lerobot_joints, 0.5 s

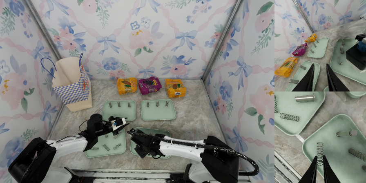R joints 59 81 41 -27 7 14, 172 -57 49, 30 28 -91, 68 -73 0, 16. L joints -33 84 29 38 30 35, 285 21 151, 43 -87 -25, -86 -30 -41, 30. Camera -103 -56 878, 64 1 -76, -3 -100 -3
{"right_j1.pos": 58.9, "right_j2.pos": 81.0, "right_j3.pos": 41.3, "right_j4.pos": -26.7, "right_j5.pos": 7.1, "right_j6.pos": 13.9, "right_grip.pos": 17, "left_j1.pos": -32.8, "left_j2.pos": 83.7, "left_j3.pos": 29.2, "left_j4.pos": 38.0, "left_j5.pos": 29.6, "left_j6.pos": 34.5, "left_grip.pos": 32}

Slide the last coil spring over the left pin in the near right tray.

{"right_j1.pos": 49.0, "right_j2.pos": 76.6, "right_j3.pos": 54.9, "right_j4.pos": -41.4, "right_j5.pos": -2.4, "right_j6.pos": 9.0, "right_grip.pos": 0, "left_j1.pos": -33.3, "left_j2.pos": 83.4, "left_j3.pos": 29.1, "left_j4.pos": 37.9, "left_j5.pos": 28.8, "left_j6.pos": 87.1, "left_grip.pos": 33}
